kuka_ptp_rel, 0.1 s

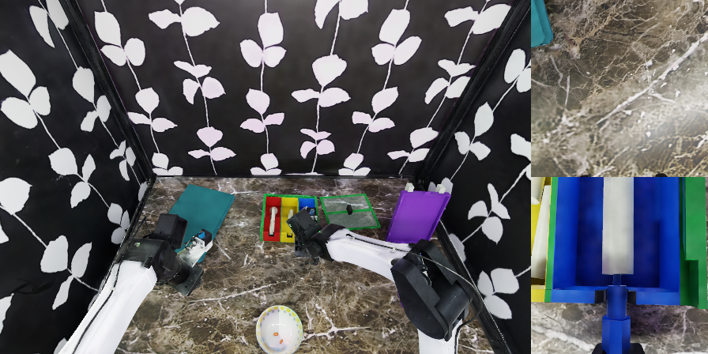R joints 39 115 77 -28 20 36, 389 -68 49, 51 -3 -86, -5 -100 1, 14. L joints -7 68 58 -66 6 23, 228 263 153, 21 -13 -97, -49 -87 1, 36. Camera -60 57 836, 70 2 -72, 2 -100 -1

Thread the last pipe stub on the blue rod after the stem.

R: PTP_REL {A1 -0.01, A2 0.00, A3 -0.13, A4 0.23, A5 0.00, A6 0.00}
R: GRIP(0.0)
L: GRIP(36.0)
